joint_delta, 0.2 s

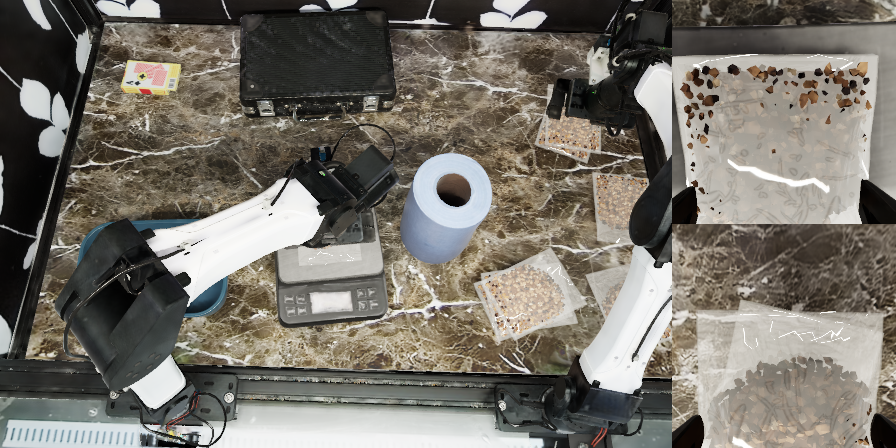R joints -9 132 109 -49 -1 -2, 522 -388 50, 33 -4 -94, -14 -99 0, 93. L joints -46 102 72 -51 -13 -53, 268 73 72, 24 4 -97, 13 -99 -1, 94. Camera -1 53 821, 35 0 -94, 3 -100 1

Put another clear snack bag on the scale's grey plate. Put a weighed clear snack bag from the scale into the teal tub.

R501504491501504504501 L504507496514503502501
